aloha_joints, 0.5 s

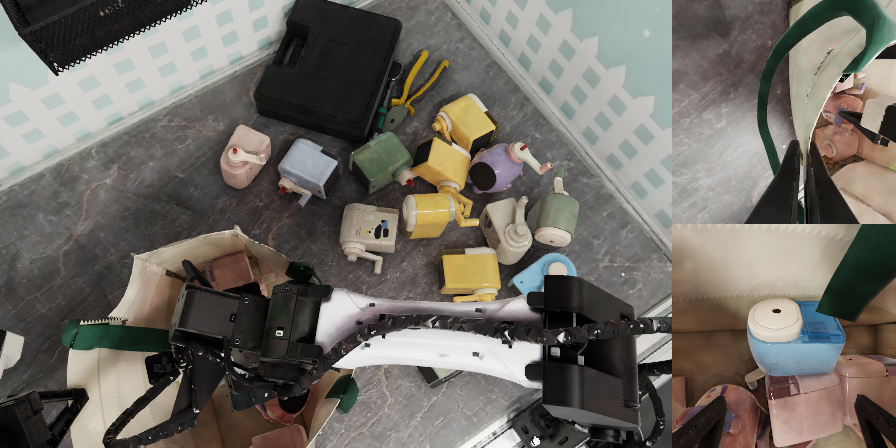R joints 49 116 92 -41 -2 -27, 309 66 99, 23 34 -91, 95 -26 14, 94. L joints 4 94 81 -67 39 17, 334 230 194, 19 -61 -77, -31 -78 54, 3. Camera 160 1 820, 29 -18 -94, -53 -85 0
[0.078, 1.637, 1.417, -1.177, 0.689, 0.303, 0.04, 0.855, 2.028, 1.604, -0.718, -0.038, -0.471, 0.99]

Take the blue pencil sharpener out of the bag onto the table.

[0.078, 1.637, 1.417, -1.177, 0.689, 0.303, 0.00, 0.861, 2.042, 1.601, -0.659, -0.052, -0.478, 1.00]
